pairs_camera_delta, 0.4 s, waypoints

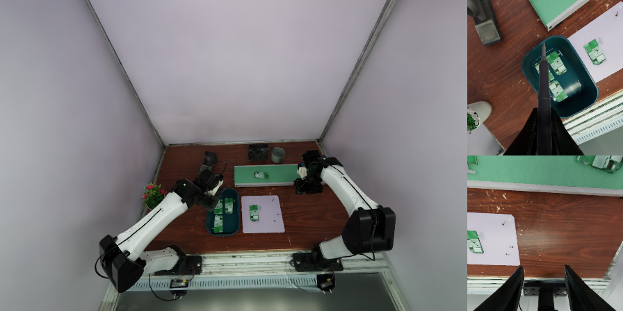R 340 179 818, 3 60 80, 100 -7 2, 55. L -103 203 757, 13 35 93, 85 44 -29, 16. Camera 898, -3 -64 -77

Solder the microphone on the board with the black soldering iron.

R: position x=+5 y=-4 z=-1 rotation rx=-0.7 ry=-1.3 rz=-0.9 grip=+1 | L: position x=-37 y=-23 z=+27 rotation rx=+7.7 ry=+4.3 rz=-4.2 grip=-16
